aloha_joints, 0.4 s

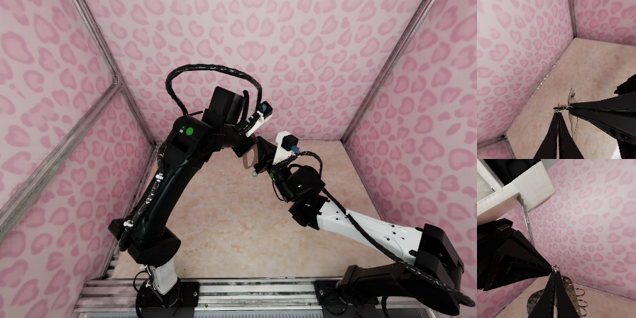R joints 47 84 58 45 18 5, 354 -5 404, 84 45 30, 51 -84 -18, 2. L joints -38 106 140 -71 0 25, 366 25 411, 64 -47 -61, -75 -57 -34, 2. Camera -49 60 800, 64 0 -77, -1 -100 -1
[-0.655, 1.859, 2.439, -1.234, -0.008, 0.433, 0.02, 0.814, 1.459, 1.006, 0.782, 0.315, 0.092, 0.02]

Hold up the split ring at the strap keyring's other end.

[-0.661, 1.858, 2.442, -1.236, -0.007, 0.431, 0.00, 0.807, 1.466, 0.993, 0.803, 0.309, 0.183, 0.00]
